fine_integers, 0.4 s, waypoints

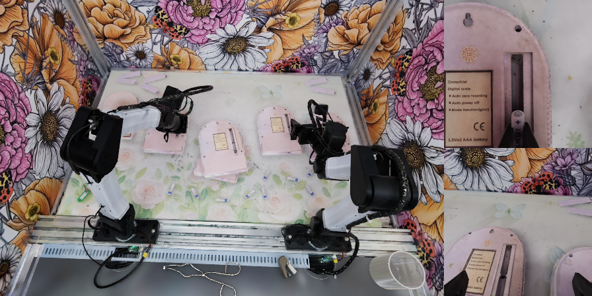R 388 -289 115, 94 19 -30, 18 -98 -5, 93. L 391 185 50, 45 -2 -89, -6 -100 0, 10. Camera -167 -12 842, 51 2 -86, 4 -100 0
38822,-28855,11496,-24129,-1744,-17676,9300,39051,18523,5029,30433,-941,7334,952

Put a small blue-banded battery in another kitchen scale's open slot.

38829,-28840,11525,-24117,-1752,-17685,9300,38435,18646,4828,30382,-870,7289,0
